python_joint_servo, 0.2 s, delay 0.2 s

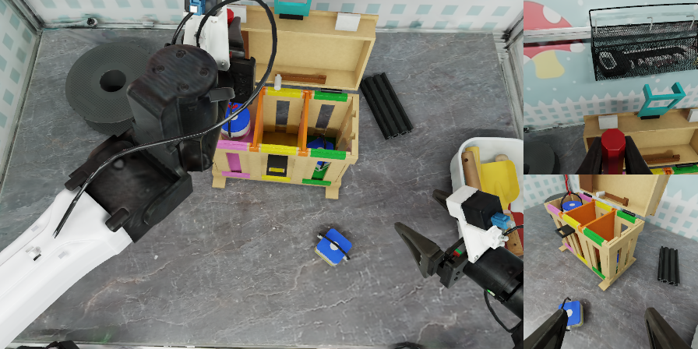R joints -6 40 32 -25 -41 -24, 251 -225 206, 71 57 -41, 63 -78 1, 74. L joints -39 93 83 -1 -30 -4, 444 59 358, 98 -14 -17, -14 -99 -2, 18. Camera 122 1 729, 33 2 -94, 3 -100 -1
right.servo_j([-0.108, 0.698, 0.565, -0.444, -0.709, -0.417])
right.gripper.move(0.074)
left.servo_j([-0.678, 1.615, 1.454, -0.020, -0.523, -0.062])
left.gripper.move(0.018)

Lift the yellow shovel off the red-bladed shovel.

right.gripper.move(0.075)
left.servo_j([-0.690, 1.586, 1.226, 0.241, -0.543, -0.069])
left.gripper.move(0.000)
